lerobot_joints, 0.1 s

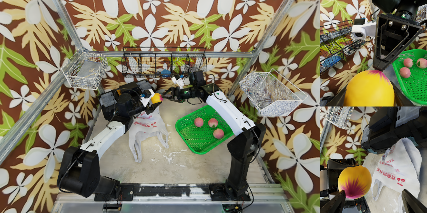R joints 25 116 118 -43 -46 24, 422 22 305, 17 88 -45, 48 -47 -74, 84. L joints -15 88 59 26 41 17, 407 79 311, 55 -83 -4, -81 -52 -26, 54. Camera -50 65 802, 63 0 -77, 0 -100 0
{"right_j1.pos": 25.0, "right_j2.pos": 115.6, "right_j3.pos": 118.2, "right_j4.pos": -43.3, "right_j5.pos": -46.4, "right_j6.pos": 23.7, "right_grip.pos": 91, "left_j1.pos": -15.3, "left_j2.pos": 87.6, "left_j3.pos": 59.1, "left_j4.pos": 26.0, "left_j5.pos": 41.1, "left_j6.pos": 16.8, "left_grip.pos": 58}

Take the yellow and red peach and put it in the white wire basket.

{"right_j1.pos": 22.6, "right_j2.pos": 110.7, "right_j3.pos": 114.8, "right_j4.pos": -49.3, "right_j5.pos": -41.2, "right_j6.pos": 18.2, "right_grip.pos": 91, "left_j1.pos": -11.7, "left_j2.pos": 79.6, "left_j3.pos": 54.1, "left_j4.pos": 27.6, "left_j5.pos": 35.6, "left_j6.pos": 9.9, "left_grip.pos": 13}
